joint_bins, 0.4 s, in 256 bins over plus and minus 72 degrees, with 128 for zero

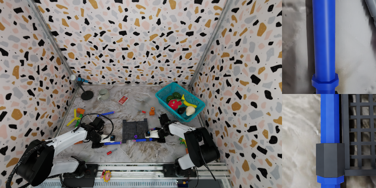R joints 18 87 35 -31 -29 -74, 194 -155 14, -4 49 -87, 100 8 -1, 16. L joints -24 76 33 -45 10 61, 159 201 22, -2 -19 -98, -100 -8 3, 15. Camera -114 -55 889, 64 -1 -76, 0 -100 1

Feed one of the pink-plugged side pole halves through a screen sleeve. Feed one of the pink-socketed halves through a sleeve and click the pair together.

128 128 128 128 128 128 0 131 126 128 126 128 131 0
